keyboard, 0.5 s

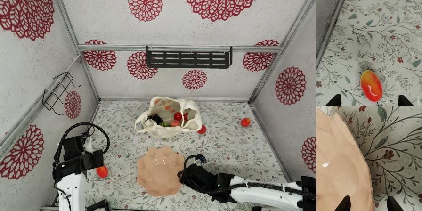R 112 766 272, -42 78 46, 80 56 -22, 44. L -304 664 319, -12 83 55, 97 0 22, 66. Camera 818, -1 71 70, 100 1 0

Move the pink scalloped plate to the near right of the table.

R> d1 x44 L> r1
